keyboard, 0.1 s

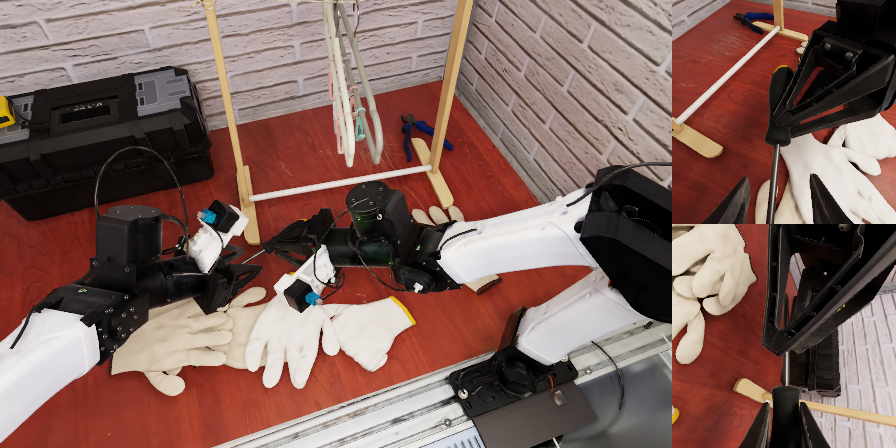R -87 567 367, -92 32 22, -25 -93 28, 19. L -140 565 337, 63 54 55, 66 -1 -75, 43. Camera 721, 0 81 59, 100 0 0

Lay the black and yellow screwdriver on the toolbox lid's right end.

R> x19 L> x2
